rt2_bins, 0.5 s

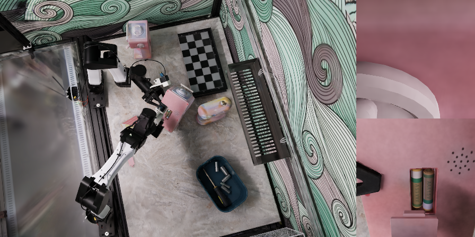R 299 73 158, 44 44 -78, 71 -71 0, 24. L 322 155 113, 60 -79 -13, -44 -46 77, 47. Camera 343 -236 1417, 3 23 -97, 99 -13 0

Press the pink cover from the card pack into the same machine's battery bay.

0 128 128 128 128 128 128 254 129 129 128 128 128 128 251
